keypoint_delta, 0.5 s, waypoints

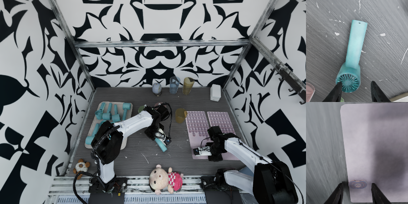R 349 868 270, 0 100 0, -2 0 100, 41. L 16 796 368, 9 100 1, -69 7 -72, 44. Camera 887, 0 78 62, 100 0 0

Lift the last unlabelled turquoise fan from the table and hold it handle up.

R500500500500500495500500504 L522512500486498490507503479
